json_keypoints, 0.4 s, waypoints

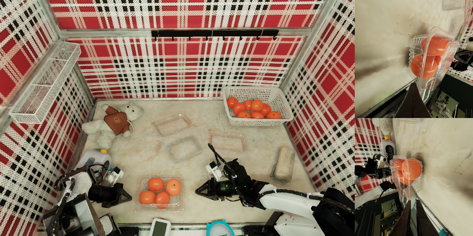R 148 -35 84, 5 86 -51, -1 -51 -86, 12. L 129 254 70, 6 -69 -72, 8 -72 69, 0. Camera -120 55 890, 64 0 -77, -1 -100 0
{"right": {"points": [141.5, -138.7, 145.0, 148.0, -27.3, 98.0, 147.8, -43.4, 70.6]}, "left": {"points": [121.4, 336.4, 156.5, 130.0, 246.7, 76.6, 128.3, 261.1, 62.7]}}

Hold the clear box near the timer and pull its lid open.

{"right": {"points": [117.4, -109.9, 120.3, 111.1, 4.8, 82.2, 111.5, -8.8, 54.0]}, "left": {"points": [121.5, 336.3, 156.6, 130.0, 246.8, 76.5, 128.3, 261.2, 62.7]}}
